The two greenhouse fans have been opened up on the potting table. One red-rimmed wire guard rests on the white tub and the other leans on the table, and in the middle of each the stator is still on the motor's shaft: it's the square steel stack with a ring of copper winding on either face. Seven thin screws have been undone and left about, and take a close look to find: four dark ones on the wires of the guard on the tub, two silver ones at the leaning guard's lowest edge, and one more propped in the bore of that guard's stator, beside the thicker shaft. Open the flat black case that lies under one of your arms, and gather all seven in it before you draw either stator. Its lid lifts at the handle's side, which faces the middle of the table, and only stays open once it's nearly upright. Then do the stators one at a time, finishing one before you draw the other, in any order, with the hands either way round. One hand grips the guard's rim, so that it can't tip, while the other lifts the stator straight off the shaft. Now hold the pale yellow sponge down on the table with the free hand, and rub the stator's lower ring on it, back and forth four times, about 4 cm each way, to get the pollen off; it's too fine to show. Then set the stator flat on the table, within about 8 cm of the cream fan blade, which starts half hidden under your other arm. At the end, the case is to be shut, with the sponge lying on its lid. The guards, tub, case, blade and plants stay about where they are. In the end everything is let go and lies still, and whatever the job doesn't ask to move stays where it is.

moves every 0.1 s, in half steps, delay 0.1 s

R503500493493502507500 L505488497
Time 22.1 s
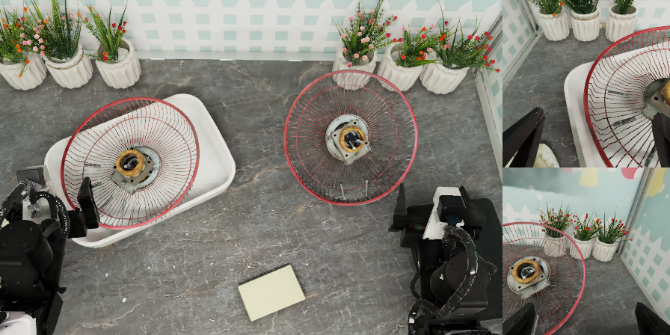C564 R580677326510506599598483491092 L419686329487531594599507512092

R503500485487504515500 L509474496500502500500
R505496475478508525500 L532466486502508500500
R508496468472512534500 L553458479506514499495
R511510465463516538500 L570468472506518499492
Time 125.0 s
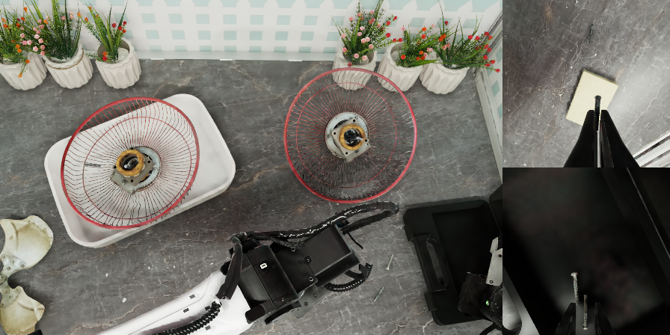C564 R607713290513591540596499471017 L524685291523592532567509426003

L586526512512482487498
L588526513511482486498
L588530513511484486498
L587530515509484486498
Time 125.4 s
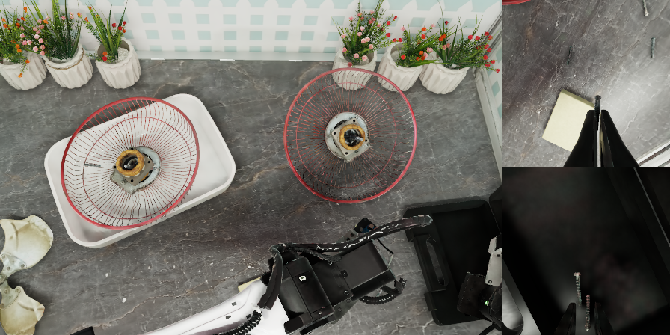C564 R606713290512591540596499472018 L536688290527590535570507429003

L589532515509484484498
L582540514509484484498
L578550513509484486498
L564558514510486488498
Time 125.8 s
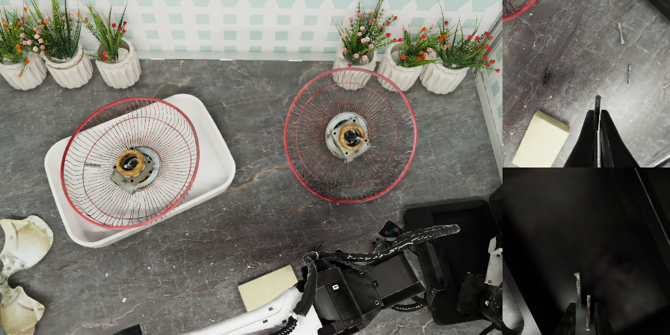C564 R606713290512591540596499472018 L548692291531587538574503433003

L554560514508488490498
L540562515509490492498
L534560516509490492498
L527546515509492492498
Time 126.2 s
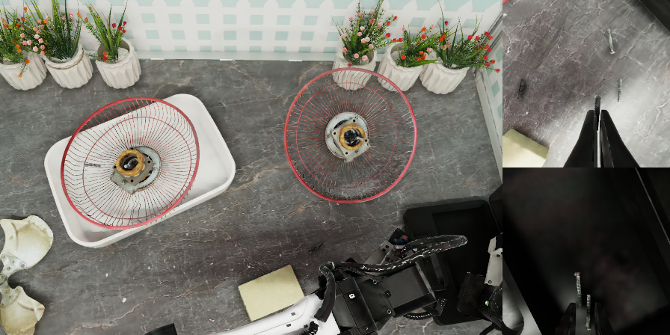C564 R606713290512591540596499472018 L555701291532586540576502435003

L519546513507494495498
L510550508505494497498
L505558507504494499498
L504560507504494501498
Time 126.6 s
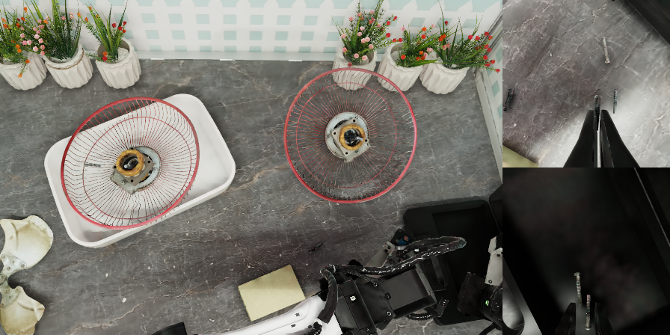C564 R606713290512591540596499472018 L557704291535584541577500436003

L504558507504494501498
L504554507504496501498
L501550506504496501498
L501550506504496501498
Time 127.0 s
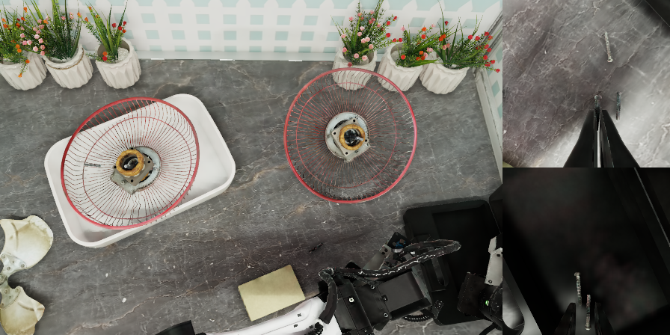C564 R606713290512591540596499472018 L557708292535584541577500436003

L501548506505496503498
L501544506505496503498
L501540506505496503498
L501534506505496503498
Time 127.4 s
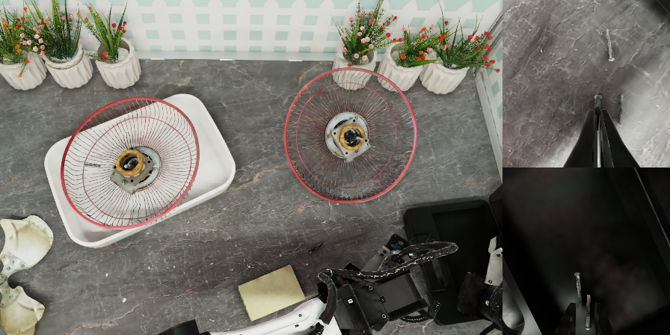C564 R606713290512591540596499472018 L558710292535584541577500436003

L499532506505496503498
L499532506505496503498
L499532506505496503498
L499530504505496503498
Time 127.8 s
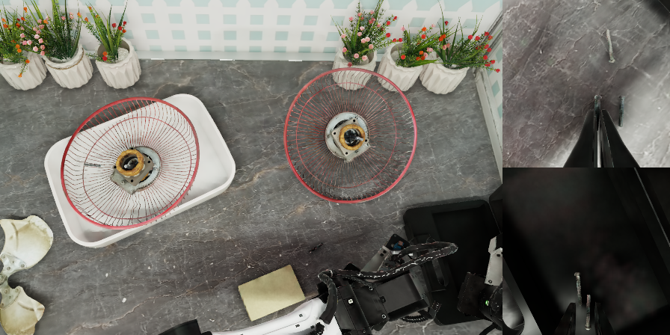C564 R606713290512591540596499472018 L558711292534584542577501436003

L498520502
L498508500
hold
L500496502
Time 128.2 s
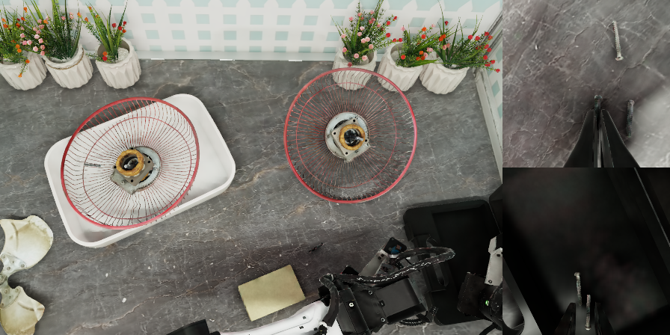C564 R606713290512591540596499472018 L557715292532584544578503437003

L500494500
L500494500
L500496500
L500494500
L500496500
L500496500
L500496500
L500496500
L500496500
L500496500
L500496500
L500496500
L500496500
L500496500498500498516
L500496500498500498516
L500496500498500498512
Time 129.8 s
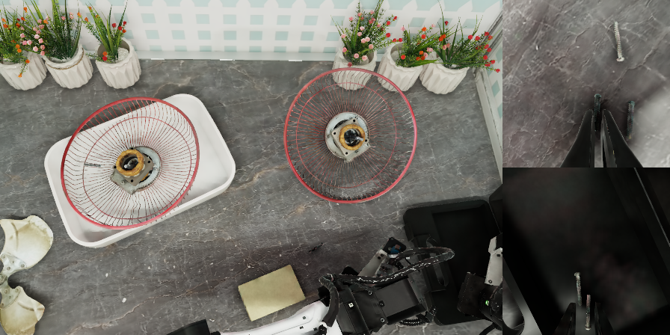C564 R606713290512591540596499472018 L557715292532584544578503437012

L502496498
L502496498
L500496500
L500478500
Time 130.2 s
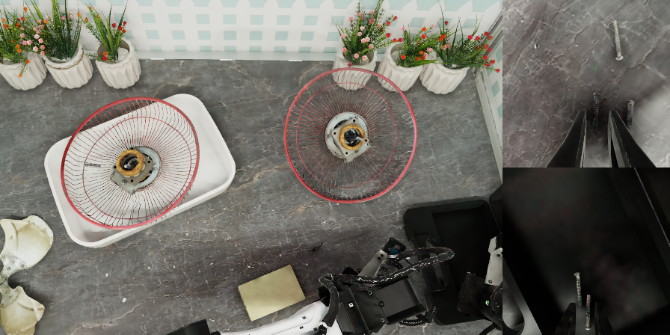C564 R606713290512591540596499472018 L557715292533584544578502437017

L502462500
L500434500
L502408502
L493390504504502497500
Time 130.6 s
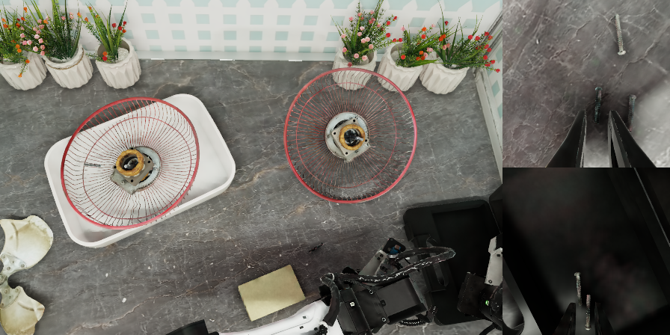C564 R606713290512591540596499472018 L556713291531585542578503437017

L483388505502504500500
L460404506501508506500
L444424507500512512500
R496484503 L427444510499514516500
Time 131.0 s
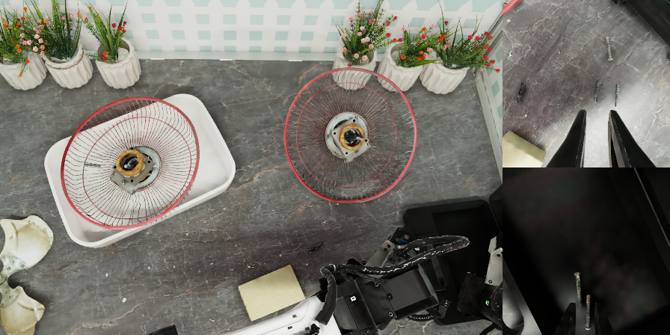C564 R606713290512591540596499472018 L555698291533584542577502436017

R491470504 L416462508498516521500
R485446507 L414476507498518523500
R475430507 L415480505498520523500
R464428505 L416480506498522521500
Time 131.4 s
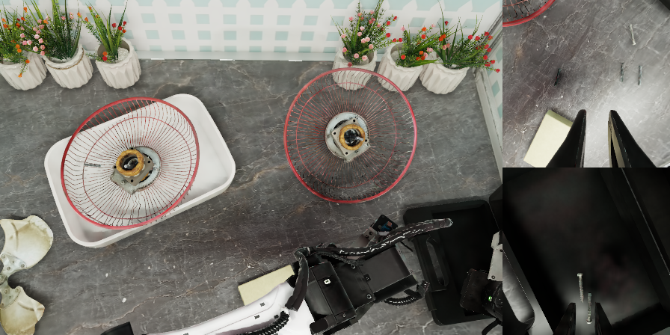C564 R606707292513590541596499473018 L543690293528587540573507432017

R455436501495506505500 L416478508498522521500
R441452499491514508500 L416476510498522519500
R435464499489520508500 L417478512497522517500
R429478500487528509500 L417482512495524517500
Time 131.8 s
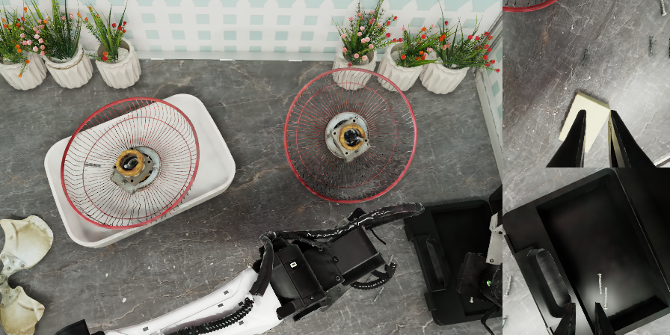C564 R599696296512590542597499474018 L530686295523590536567512427018

R431488501489534508500 L417484514495524515500
R433498503489540508500 L419486514495524515500
R436508505487542507500 L419490514494524513500
R438508506489544506500 L422490516494526513500
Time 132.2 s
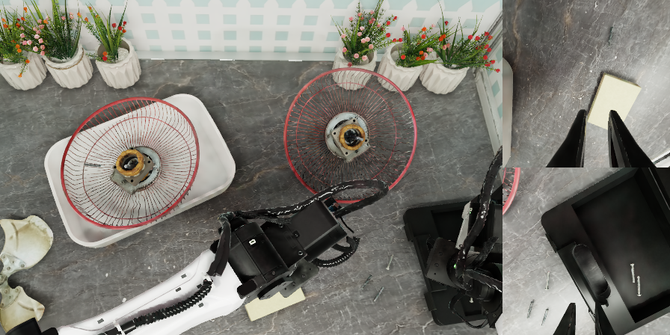C564 R585694299512592536594502466018 L516683299520592532560514421018

R439506510491544506500 L422490517492526512500
R439504512493544505500 L422492517492526512500
R437504512493544504500 L422494517492526510500
R437504510491542504500 L422496516494526509500
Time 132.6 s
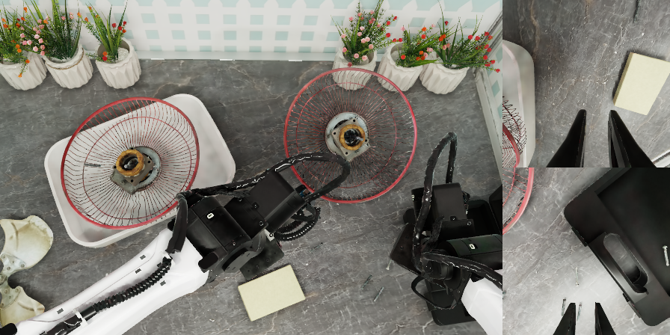C564 R573695302513595529588503452018 L504681304518594528553515417018

R437506510491542504500 L423494515493528507500
R438506508491542504500 L426494517493528505500
R438506506490540502500 L428494516493528504500
R438506506490540502500 L428496516493528504500
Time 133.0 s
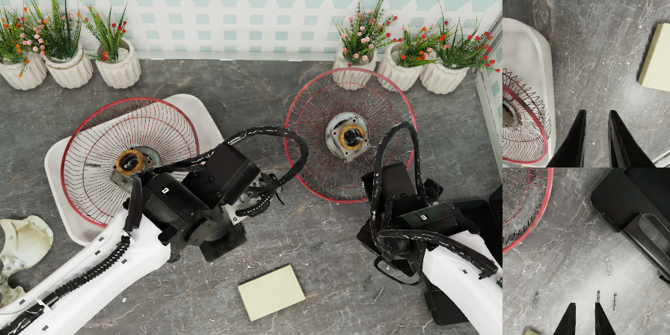C564 R561695306514596523579504439018 L491679309517595524546514412018

R438506506488538502500 L428498516493528504500
R438508504488538502500 L430498518492528502500
R437510502488536502500 L430496518494528499500
R436518498486536503500 L432494519493528497500
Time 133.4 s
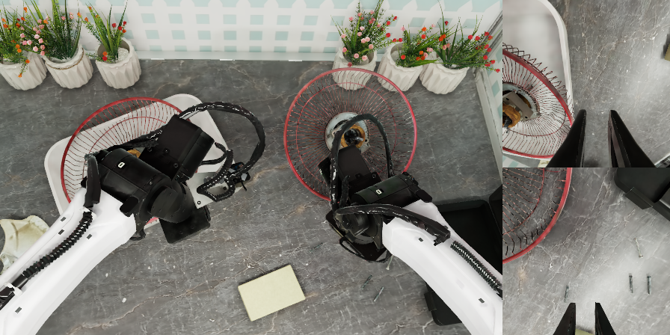C564 R549695311514597518568504427018 L478679314517597520539512409018

R436524496484534503500 L435492523495528497500
R455534490486526501500 L438490527497528495500
R477542484487520498500 L443492530499528494500
R496532480491514498500 L443500532497526495500
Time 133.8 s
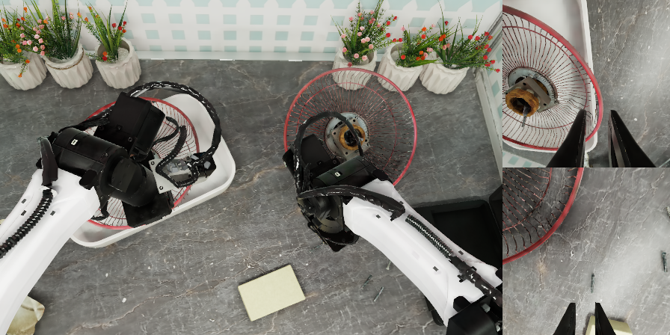C564 R538698314513598513558503419018 L465678319519597517532511406018

R503520483493508497500 L443508534495526495500
R503514483493504497500 L444514538493526495500
R505514483493502495500 L444518536493526493500
R505514483493502495500 L446518535494526491500
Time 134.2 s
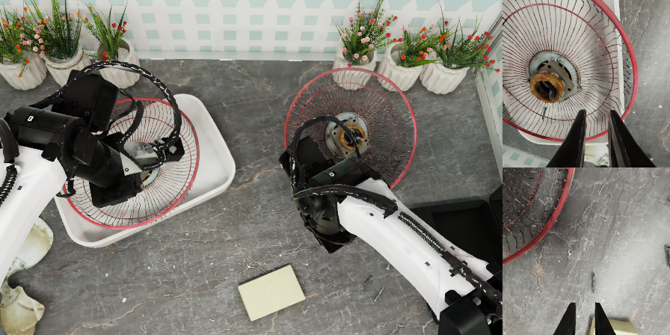C564 R537700313513598512555503416018 L453676326522596517525511404018

R505514483493502495500 L446518535494526491500
R505512483493500495500 L448518537496526491500
R505512485495500495500 L449520539496524491500
R504508489 L450522536496524489500
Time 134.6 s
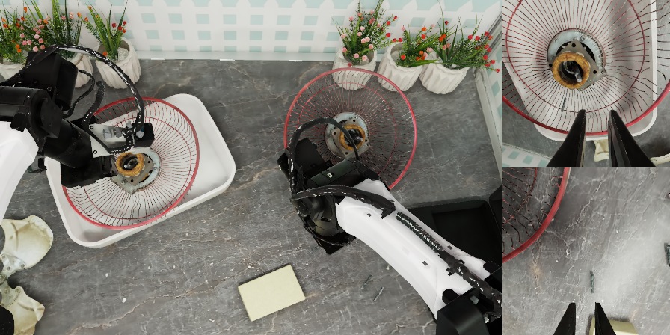C564 R537701313514598511554502416018 L442677333525596516518511402018

R505504493 L450522538496524489500
R505500497 L450526536493524487500
R504498499 L455528531493522487500
R504498499 L473528516491518487500
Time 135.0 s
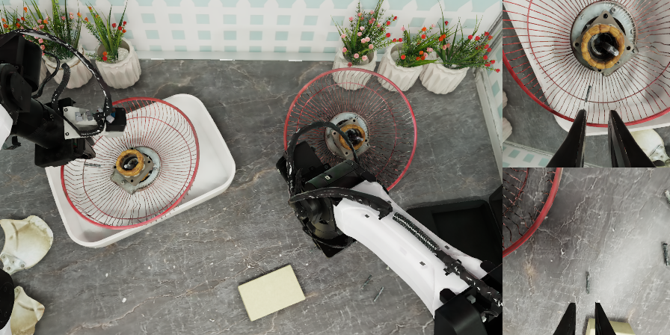C564 R537702311514599509554500416018 L431678342528595516512513402018

L485538505492516489500
L494542501492514489500
L495544505492512489500
L493546507494510491500
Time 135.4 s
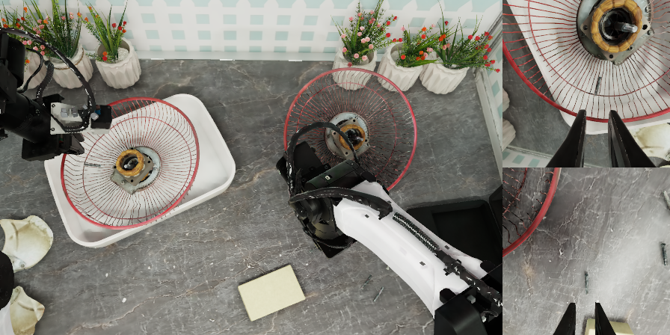C564 R538702311515598509554500416018 L427680345531594514508513401018

L495538505494508491500
L500534502495506493500
L506536501494506491500
L508542500494506491500
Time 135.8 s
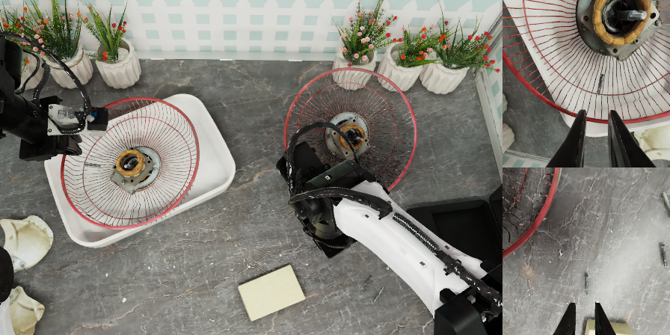C564 R538702311515598509554500416018 L425683346532594514505513401018

L508548498492504491500
L505550497492504491500
L506544499493504493500
L506536499495504493500
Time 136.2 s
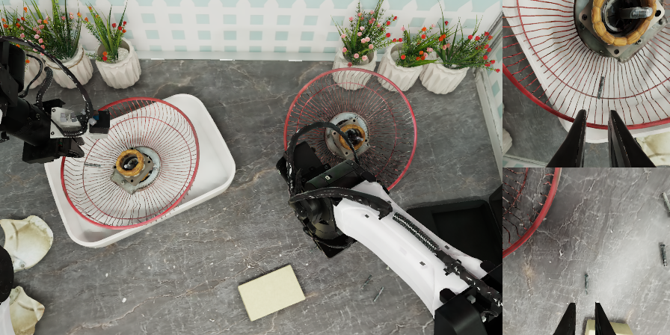C564 R538702311515598509554500416018 L425686346532594513504512401018

L506530499495504493500
L505530497493504493500
L505526497493502493500
L507526495493502493500
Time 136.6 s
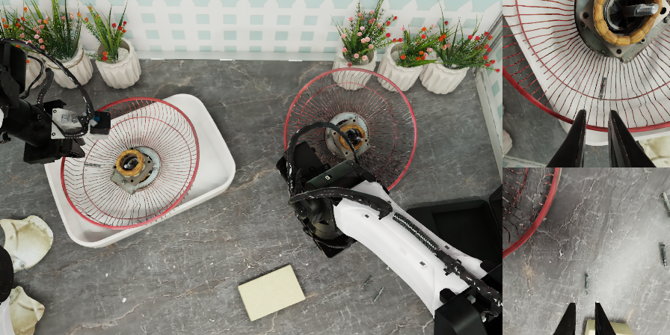C564 R538702311515598509554500416018 L425687346532594513504513401018

L505522495493502493500
L503516495495502495500
L503508495
L501502496
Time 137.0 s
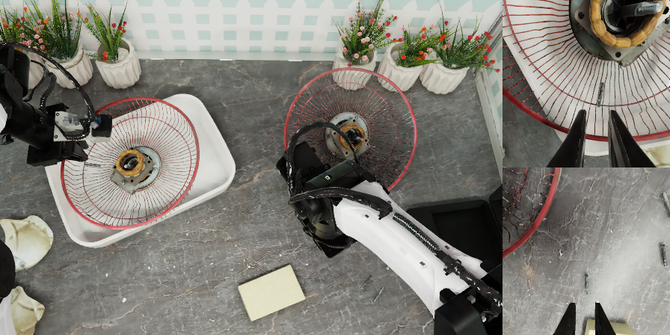C564 R538702311515598509554500416018 L425690346535593511503510401018

L503498495
L501498496
hold
hold
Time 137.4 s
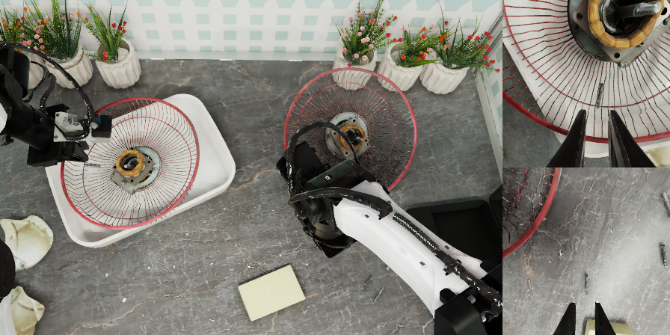C564 R538702311515598509554500416018 L425691346535593510503510401018

hold
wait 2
R498512498500494502500
R495526497500490500500
R493546495500486502500 L500514500501508504500
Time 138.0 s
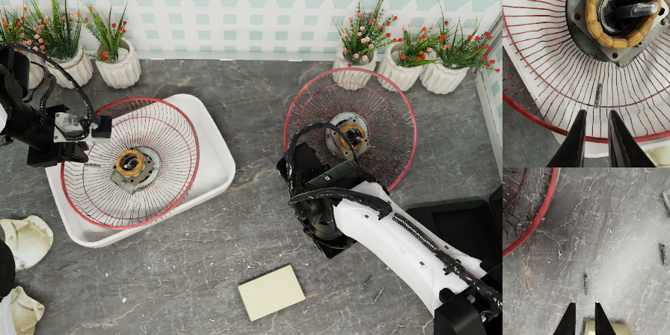C564 R538703311516598509554499416018 L425691346535593510503509400018

R488556500503484504500 L502528498501516506500
R485558505503488504500 L502544498502516508500
R482556512505492505500 L498556500502514508500
R482550514503494504500 L495554507504510507500
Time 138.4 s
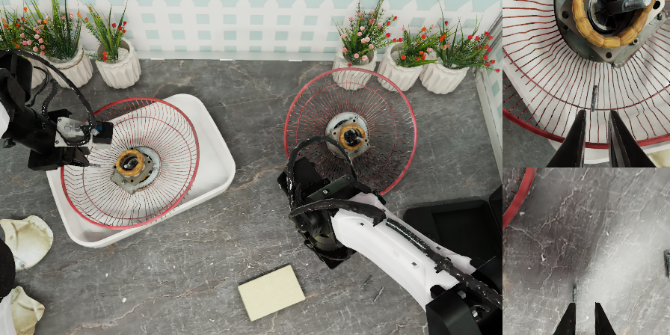C564 R539710309516598509559498419018 L426694344536593507499508400018

R486548511 L496544513505506507500
R487534509 L497530515505504507500
R489524506 L496520513505502505500
R491516504 L498512511505502505500
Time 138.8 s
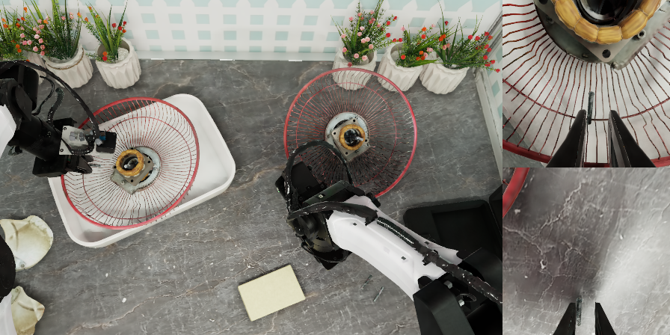C564 R538714310515598510559499419018 L425699344535594507496509400018

R492516502 L499512506
R492516500 L499508506
R492516500 L499504506
R494514499 L499502506
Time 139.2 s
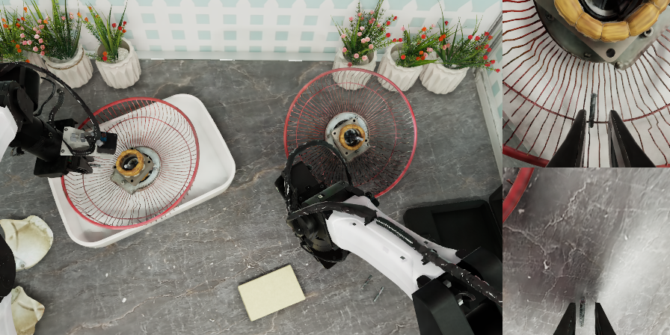C564 R538715310515598511560500420018 L425700345534594508496510401018

R496508499 L501502504
R496502501
R496502501
R496502501500500502483 L498502498498500500482
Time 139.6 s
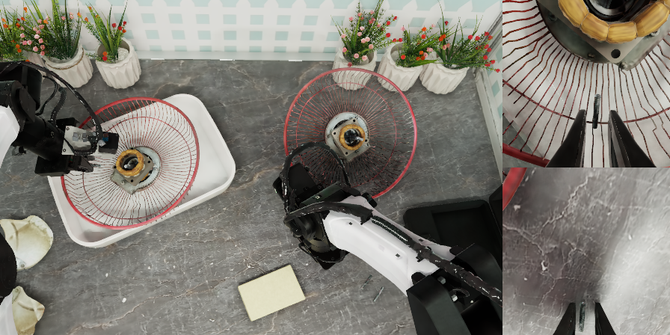C564 R538716310515598510560499420018 L425701345533594508495511401018

R496502501500500502483 L500500498498500500482
R500502498500500500494 L500500498498500500495
R501502496
R501502496
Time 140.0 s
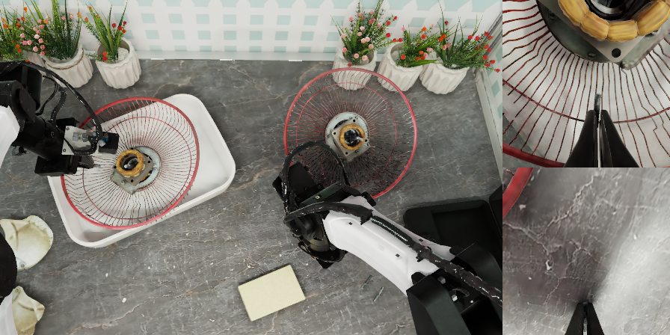C564 R537716311514598511560500420004 L425701345533594508495511401003

R501502496
R501488496 L500488498
R501476496 L500474498
R499452496 L500452500
R500428498 L502434500
R499418506 L501438496
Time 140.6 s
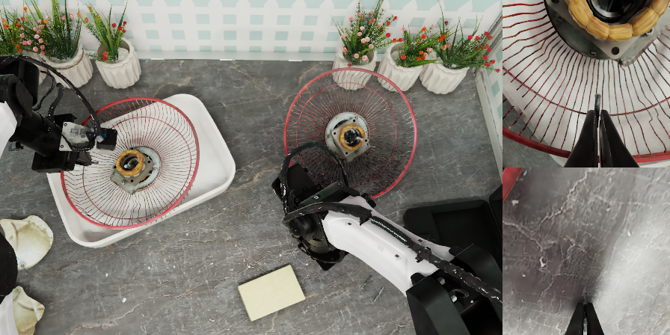C564 R537715309515598508561497421004 L425696346532594509495511401003

R500414510507502505497 L502448489
R501432506507502503497 L503474485493500497498
R503450505 L504490487493500497498
R503464505 L502500491
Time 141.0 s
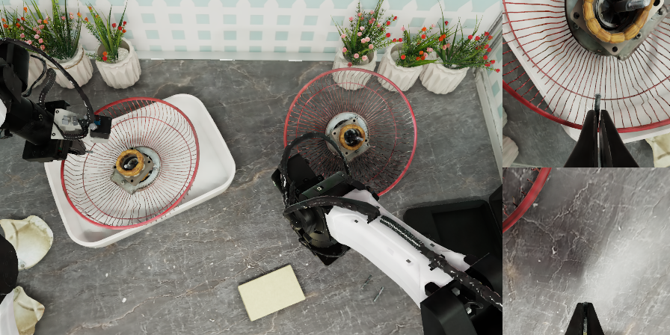C564 R537708309515599508561497421004 L425688346532594509495511401003

R502466508507502503497 L501500496
R500468512507502505497
R498466513509502504497 L500496502
R498470513509502504497 L501494504
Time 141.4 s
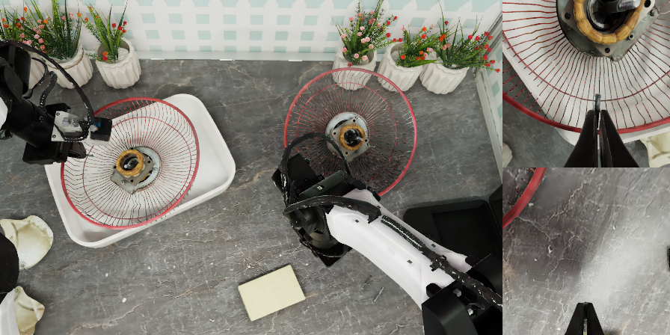C564 R537707309516599507561496421004 L425689345532594507495509401003

R500478510507502503497 L501494504
R503490505 L500496502
R503500504
R502502502
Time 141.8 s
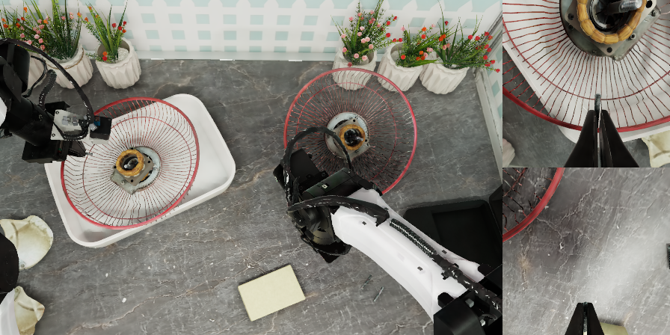C564 R536704310513599511561500421004 L425688345532594507495510401003

hold
hold
R502504502
R502504502
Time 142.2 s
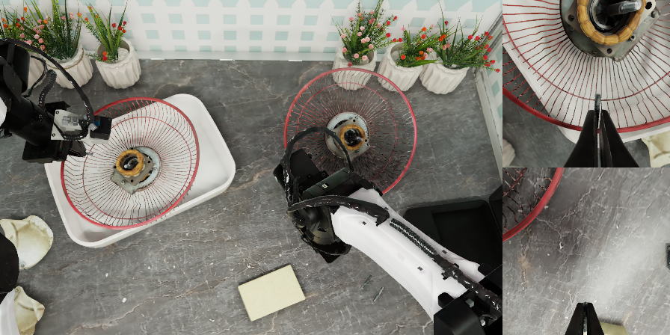C564 R536704310513599511561500421004 L425688345533594508495510401003

R502504502
hold
hold
hold
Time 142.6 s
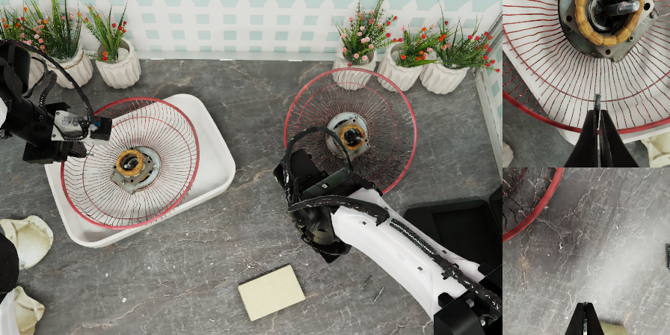C564 R536704310514598511561500421004 L425688345533594507495509401003

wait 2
R504490499 L502484500
R506474499500498500498 L505470497
R528464497502490498498 L524458485501496504498
R549456492505484497498 L539452472501492504498
R571458488507476495498 L557456456499488506498
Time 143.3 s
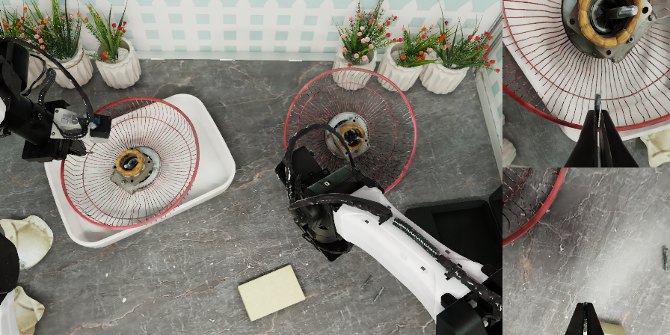C564 R538702311514598511562500421004 L426687344533594507495509401003

R582470482509472492497 L562452453504486507498
R582484484507466493497 L559454460506482511498
R581492486509464492497 L554464465507480513498
R576490493511462494497 L553474469507478513498
